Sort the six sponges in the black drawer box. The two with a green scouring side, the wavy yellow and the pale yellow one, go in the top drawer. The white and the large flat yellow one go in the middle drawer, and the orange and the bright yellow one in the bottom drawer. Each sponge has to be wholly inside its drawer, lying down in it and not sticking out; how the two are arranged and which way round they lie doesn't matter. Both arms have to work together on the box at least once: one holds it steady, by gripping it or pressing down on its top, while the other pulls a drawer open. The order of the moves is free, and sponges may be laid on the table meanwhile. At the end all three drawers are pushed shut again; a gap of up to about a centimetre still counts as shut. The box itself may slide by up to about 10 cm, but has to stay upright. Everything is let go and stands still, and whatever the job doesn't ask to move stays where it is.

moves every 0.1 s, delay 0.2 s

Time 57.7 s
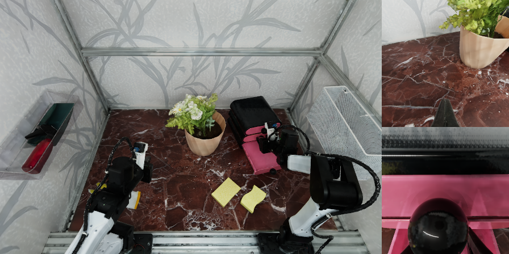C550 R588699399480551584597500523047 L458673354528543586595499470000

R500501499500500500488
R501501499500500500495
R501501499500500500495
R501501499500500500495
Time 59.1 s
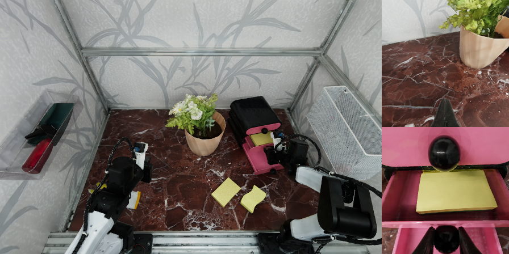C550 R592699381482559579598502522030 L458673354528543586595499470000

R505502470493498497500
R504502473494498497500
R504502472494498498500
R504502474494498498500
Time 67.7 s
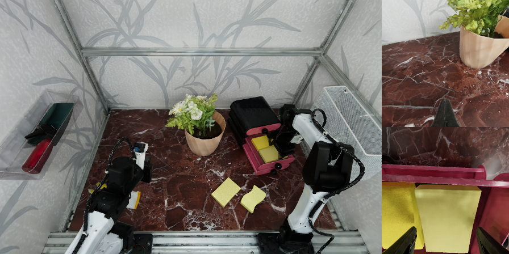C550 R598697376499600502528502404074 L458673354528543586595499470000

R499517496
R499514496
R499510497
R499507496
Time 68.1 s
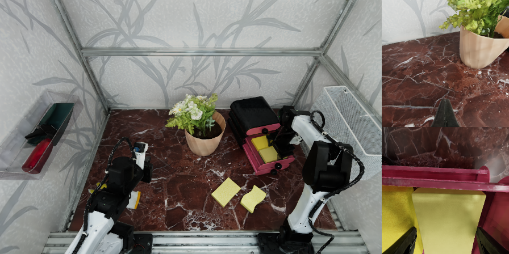C550 R598700376499600502528502404074 L458673354528543586595499470000

R499506496
R499507495
R499507495
R499506495
R499504497
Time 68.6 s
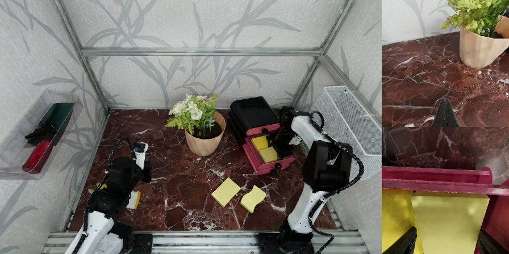C550 R599701376499600502528502404074 L458673354528543586595499470000

R500502499
R500500500
hold
hold
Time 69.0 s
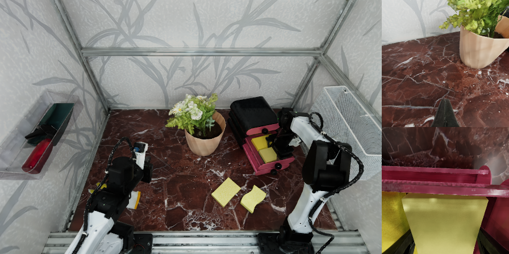C550 R598702376499600500528501404074 L458673354528543586595499470000

hold
R500500500500500500476
R500500500500500500476
R500500500500500500487
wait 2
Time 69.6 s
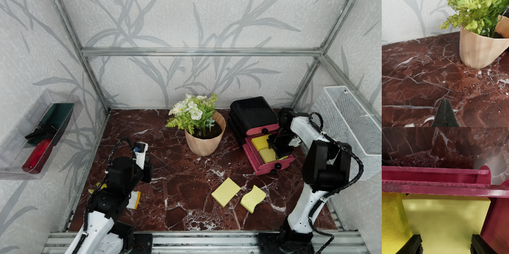C550 R598702376499600500528501404054 L458673354528543586595499470000

hold
R500488498500500500507
R501476496
R501459494
R502444494
R495446483501497500500
R487452469501495500500
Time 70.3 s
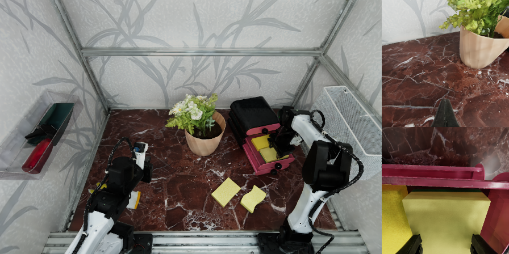C550 R598699375499600499528499404054 L458673354528543586595499470000

R485464465500494500500
R480475462500492500500
R476486460499491500500
R472493457499489500500
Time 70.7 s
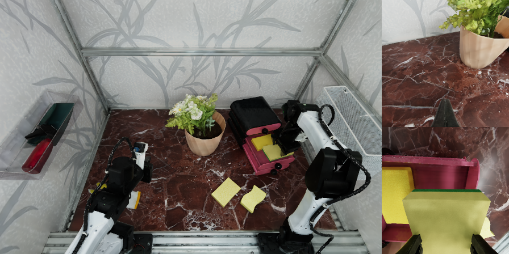C550 R596686370499600501529501404054 L458673354528543586595499470000

R480491469501492500500
R481490471503492500500
R480490470503492500500
R475493463502491500500
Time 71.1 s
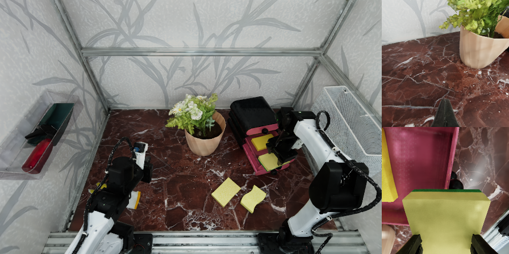C550 R589685358499600497538498407054 L458673354528543586595499470000

R480491473503493500500
R481494473503494501500
R480498470502493501500
R476502463502491500500
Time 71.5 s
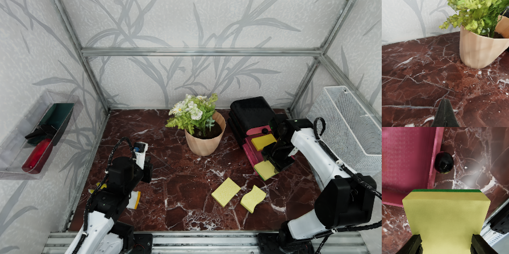C550 R582684349499600498546499411054 L458673354528543586595499470000

R481498474503493501500
R486508480504494501500
R488519484503494501500
R487529481502492501500
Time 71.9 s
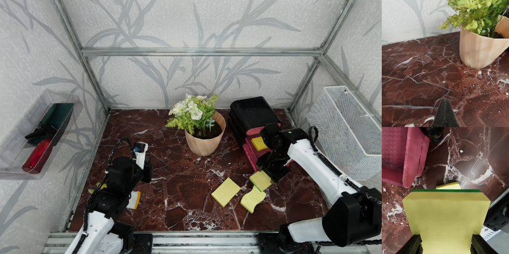C550 R575686339500600497554498416054 L458673354528543586595499470000

R486532487504490502500
R487533493506491503500
R488532497506491503500
R489521502507493503500
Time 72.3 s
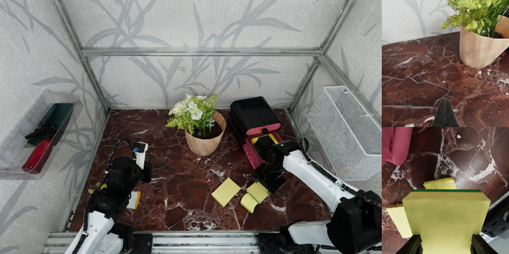C550 R573697331501600494561494421054 L458673354528543586595499470000

R490517506507494503500
R492516507506495503500
R493517504505495503500
R494515503504495502500
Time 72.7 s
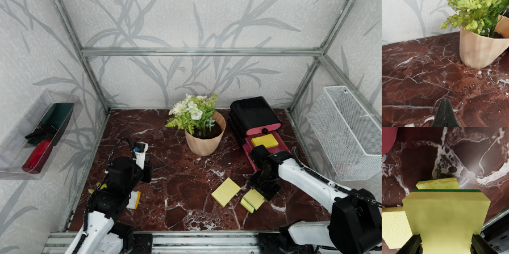C550 R571706329501600496564496424054 L458673354528543586595499470000

R494512503503495502500
R495508504503496502500
R495507503503497502500
R496507502502497502500
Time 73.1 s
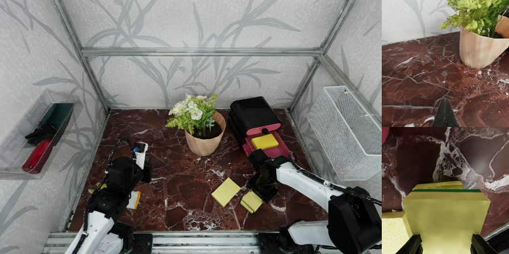C550 R570711329500600497566498425054 L458673354528543586595499470000

R496508501502497501500
R496508501501497501500
R497507501502497501500
R497503502502498501500
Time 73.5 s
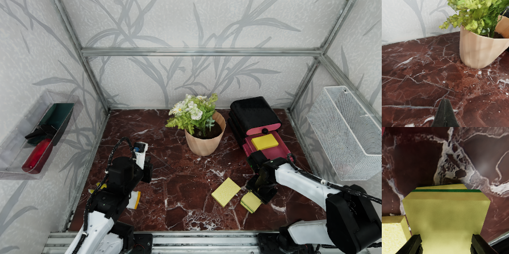C550 R570714330500600498566499425054 L458673354528543586595499470000

R497501502502498501500
R497499502501498501500
R497499501
R498499501
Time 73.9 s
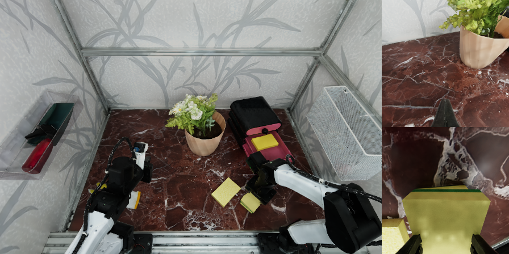C550 R570715330500600499566499425054 L458673354528543586595499470000

R498498501
R498498501
R498498501
R498498501
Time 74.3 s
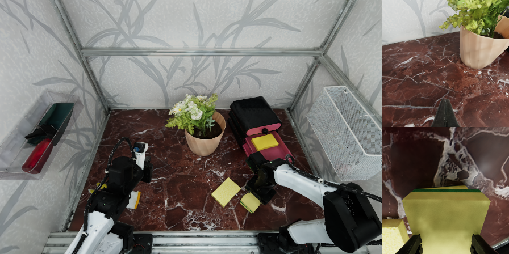C550 R570716330500600498567499425054 L458673354528543586595499470000

R498499501
R498499501
R499499501
hold
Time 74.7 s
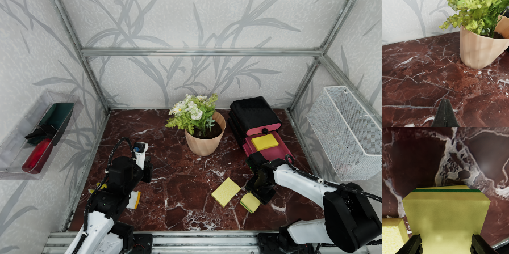C550 R570716330500600498568499426054 L458673354528543586595499470000

hold
hold
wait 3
R500500500500500500528
R500500500500500500528
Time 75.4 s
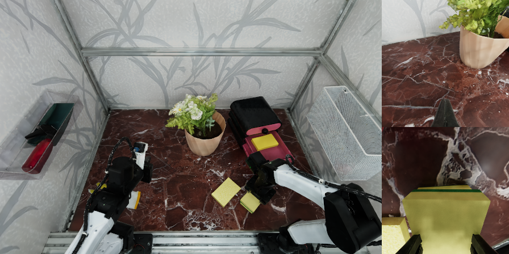C550 R569715330499600499568500427054 L458673354528543586595499470000

R500500500500500500515
hold
hold
hold
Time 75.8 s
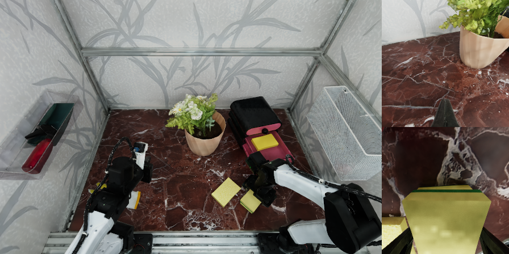C550 R569715330499600499568500427081 L458673354528543586595499470000

R501482501
R501465502
R510450517505505503500
R519446529508510505500
R529450535509514505500
R530454537509514506500
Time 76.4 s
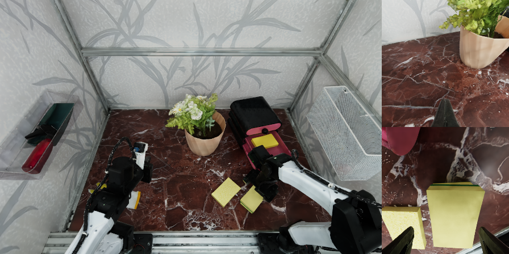C550 R570705335496600505566507425081 L458673354528543586595499470000

R529457540510514507500
R529459544512514508500
R525471543510512507500
R522483541509510507500
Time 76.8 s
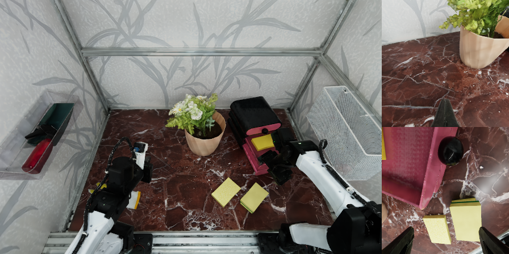C550 R581689348492597521549522416081 L458673354528543586595499470000

R519490540508509507500
R512493531507506505500
R513493536509506504500
R515495539510507504500
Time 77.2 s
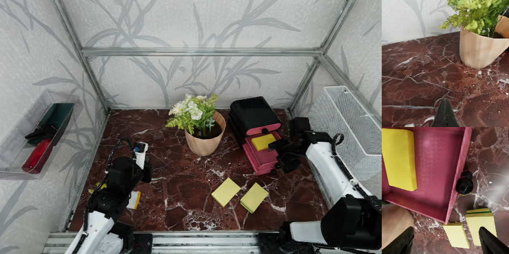C550 R589683359490595529536531412081 L458673354528543586595499470000

R520496542511509505500
R518497539510509504500
R511498535509507504500
R506500532508505503500
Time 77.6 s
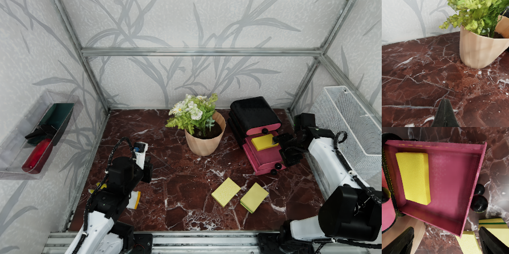C550 R594683367489593536529538412081 L458673354528543586595499470000

R504502529506504502500
R504502526505503502500
R504501523505503501500
R504500522505503501500
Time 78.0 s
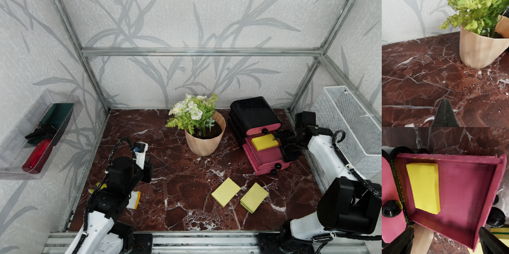C550 R596685373488591540524542412081 L458673354528543586595499470000

R504500521505503501500
R504501520504503501500
R504501520504503501500
R503499517503502501500
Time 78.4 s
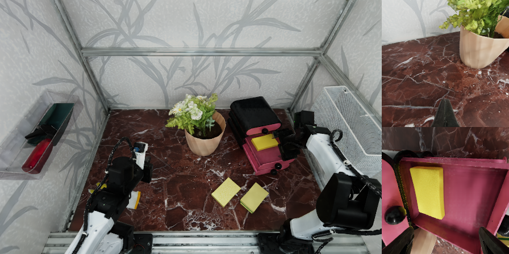C550 R596686376488590542523544413081 L458673354528543586595499470000

R503498515503502501500
R503497513503502501500
R503497511503502501500
R503498511503502501500
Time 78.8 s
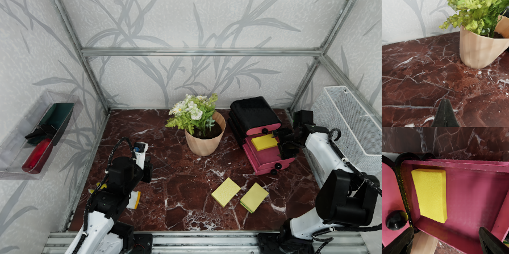C550 R596687378488590542522544413081 L458673354528543586595499470000

R503498511503502501500
R502498509
R502498506
R501499503
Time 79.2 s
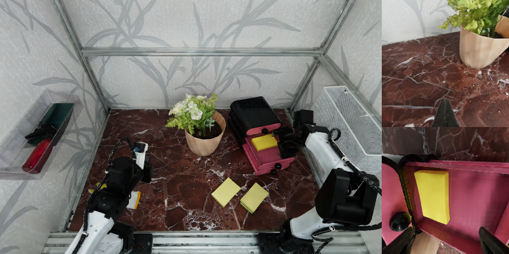C550 R597687379488589544521546413081 L458673354528543586595499470000

hold
hold
hold
hold
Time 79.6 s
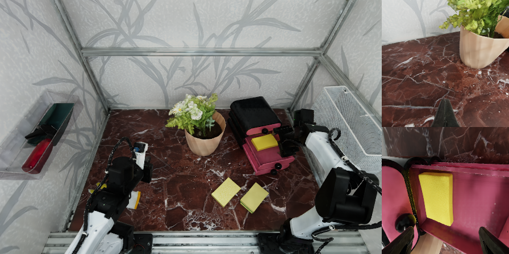C550 R597686381488588546520547414081 L458673354528543586595499470000

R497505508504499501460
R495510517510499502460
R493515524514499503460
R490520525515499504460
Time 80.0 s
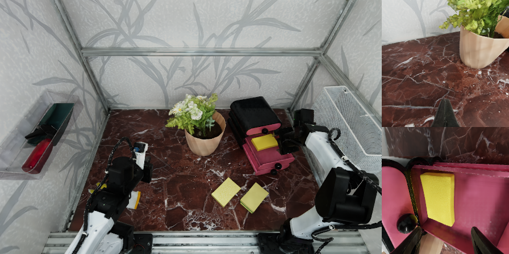C550 R597686382488587548520549415052 L458673354528543586595499470000

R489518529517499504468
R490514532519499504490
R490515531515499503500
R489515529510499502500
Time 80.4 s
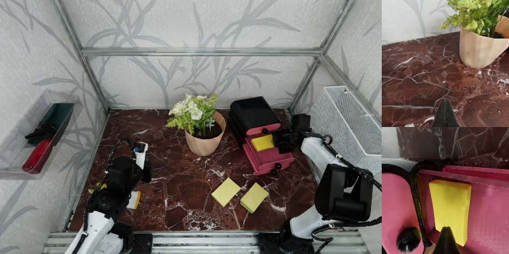C550 R596692389485580559517561422000 L458673354528543586595499470000

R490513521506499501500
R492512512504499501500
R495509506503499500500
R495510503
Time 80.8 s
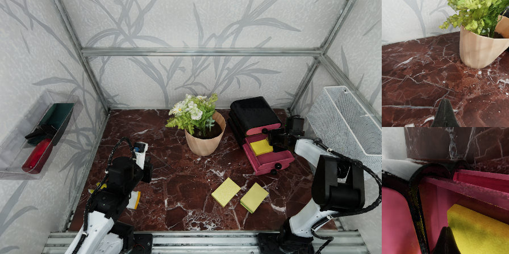C550 R594697396484574565516567428000 L458673354528543586595499470000

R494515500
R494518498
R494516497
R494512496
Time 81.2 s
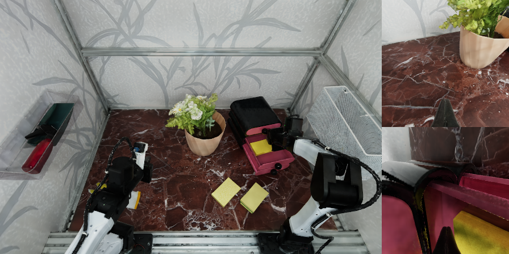C550 R595698399484572568516569430000 L458673354528543586595499470000

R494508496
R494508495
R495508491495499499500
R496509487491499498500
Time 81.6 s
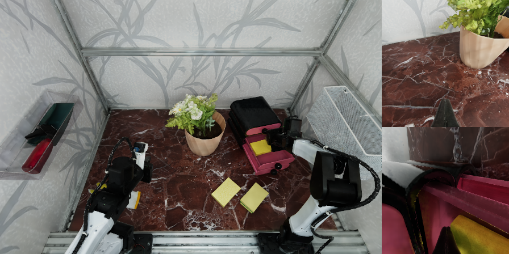C550 R595700399484572568516570430000 L458673354528543586595499470000

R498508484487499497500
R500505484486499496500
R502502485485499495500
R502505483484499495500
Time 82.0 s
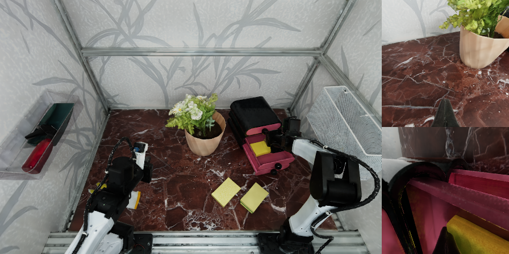C550 R594701397483576563516565426000 L458673354528543586595499470000

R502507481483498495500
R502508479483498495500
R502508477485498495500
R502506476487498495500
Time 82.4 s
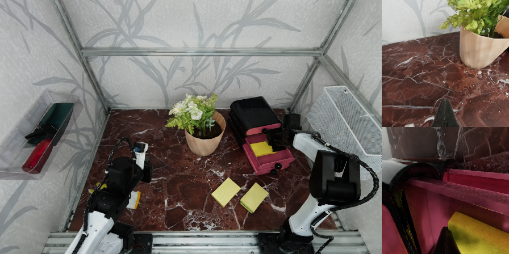C550 R594700395485583554517556419000 L458673354528543586595499470000

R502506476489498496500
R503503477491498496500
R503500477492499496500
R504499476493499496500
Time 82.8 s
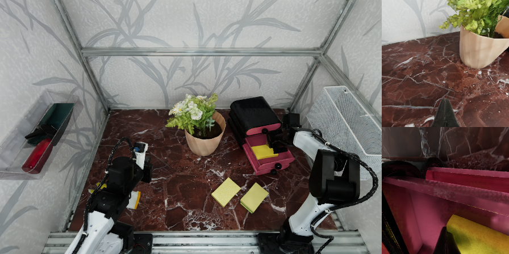C550 R595702390487588545519547414000 L458673354528543586595499470000

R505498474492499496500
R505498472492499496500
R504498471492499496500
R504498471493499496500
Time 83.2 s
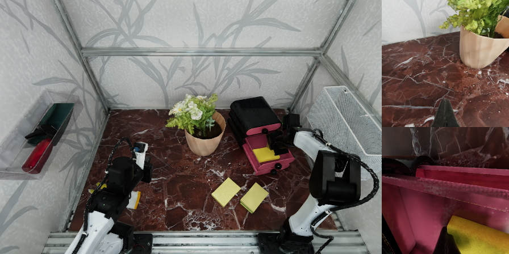C550 R595703387488591541520542412000 L458673354528543586595499470000

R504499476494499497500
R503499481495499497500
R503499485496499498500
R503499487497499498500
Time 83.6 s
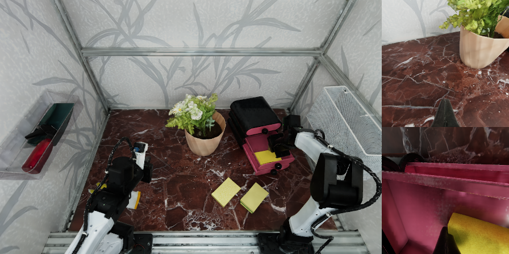C550 R595702383489592537521538410000 L458673354528543586595499470000

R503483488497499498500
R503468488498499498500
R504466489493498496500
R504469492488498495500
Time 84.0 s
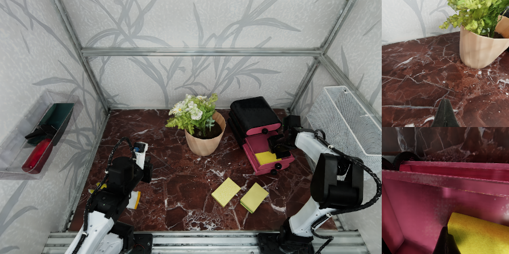C550 R595702381489593534521536409000 L458673354528543586595499470000

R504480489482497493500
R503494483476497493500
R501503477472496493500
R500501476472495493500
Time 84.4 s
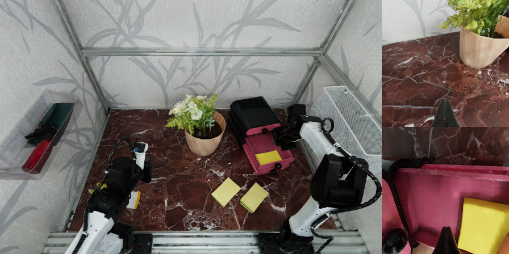C550 R597690383492595530523530408000 L458673354528543586595499470000

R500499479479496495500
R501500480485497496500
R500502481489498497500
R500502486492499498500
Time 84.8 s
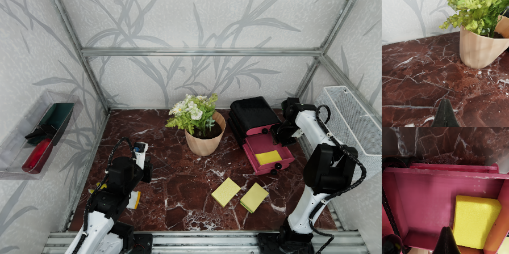C550 R597690381496599511526512404000 L458673354528543586595499470000

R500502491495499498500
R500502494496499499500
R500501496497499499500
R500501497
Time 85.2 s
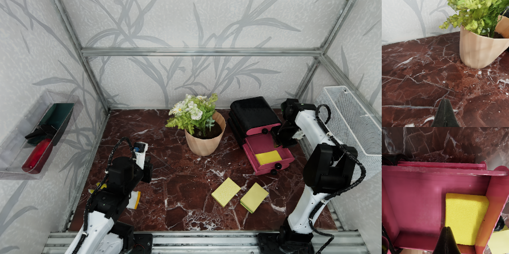C550 R597690378497600506527506404000 L458673354528543586595499470000

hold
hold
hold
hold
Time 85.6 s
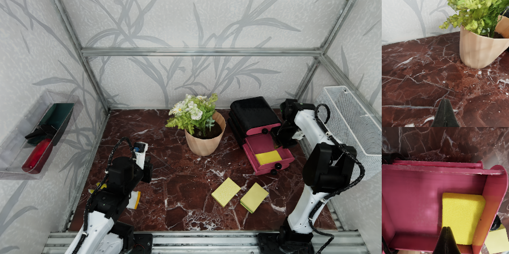C550 R597690377498600503527504404000 L458673354528543586595499470000

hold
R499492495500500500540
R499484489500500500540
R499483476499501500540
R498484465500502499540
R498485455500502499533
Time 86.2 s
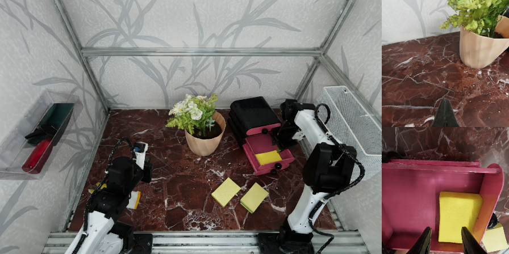C550 R597690376498600501528502404042 L458673354528543586595499470000

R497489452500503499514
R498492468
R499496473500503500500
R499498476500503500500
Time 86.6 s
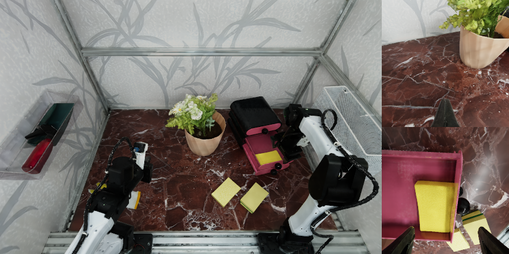C550 R596686364498600501527501404079 L458673354528543586595499470000

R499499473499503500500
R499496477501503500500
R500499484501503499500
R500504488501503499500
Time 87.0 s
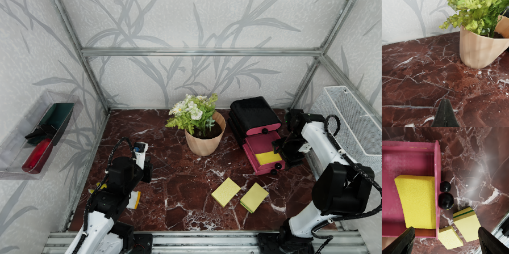C550 R596686357498600499527500404079 L458673354528543586595499470000

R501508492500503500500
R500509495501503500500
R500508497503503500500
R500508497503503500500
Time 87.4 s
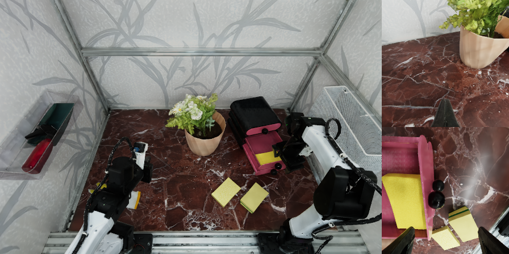C550 R596687354499600497526498404079 L458673354528543586595499470000

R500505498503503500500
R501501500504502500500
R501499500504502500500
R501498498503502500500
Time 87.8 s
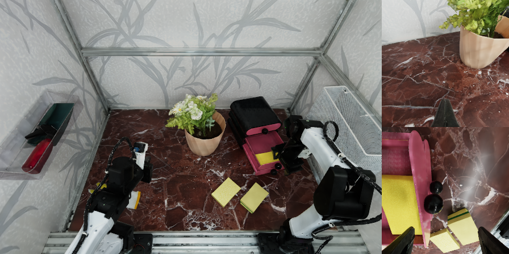C550 R596690353499600497526497403079 L458673354528543586595499470000

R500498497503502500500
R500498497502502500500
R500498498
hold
